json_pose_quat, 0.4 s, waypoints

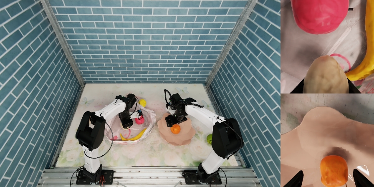R 301 -174 79, 7 8 -99, 41 -91 -5, 83. L 301 145 65, -3 1 -100, -91 -42 2, 60. Camera -125 53 886, 65 0 -76, 0 -100 0
{"right": {"position": [0.301, -0.174, 0.079], "rotation": [0.032, -0.976, -0.209, -0.041], "gripper": 0.083}, "left": {"position": [0.301, 0.145, 0.065], "rotation": [0.002, 0.842, -0.540, -0.016], "gripper": 0.060}}

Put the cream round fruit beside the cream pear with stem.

{"right": {"position": [0.301, -0.121, 0.191], "rotation": [-0.030, -0.882, -0.465, -0.075], "gripper": 0.084}, "left": {"position": [0.284, 0.202, 0.186], "rotation": [0.002, 0.911, -0.413, -0.010], "gripper": 0.053}}
